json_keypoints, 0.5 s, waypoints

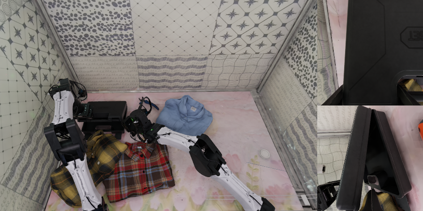R 444 268 87, 55 71 -44, -27 -35 -90, 0. L 458 465 120, 20 0 -98, 0 -100 0, 75. Camera -112 77 893, 64 0 -77, -1 -100 -1
{"right": {"points": [378.3, 182.6, 139.8, 446.7, 271.5, 96.0, 441.3, 264.5, 78.1]}, "left": {"points": [434.0, 465.4, 237.5, 458.6, 418.1, 120.0, 458.2, 512.7, 120.0]}}

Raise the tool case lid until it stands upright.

{"right": {"points": [381.4, 195.9, 133.8, 450.1, 283.6, 88.0, 444.4, 276.4, 70.2]}, "left": {"points": [433.6, 465.3, 238.0, 458.0, 420.1, 120.5, 457.7, 510.5, 120.4]}}
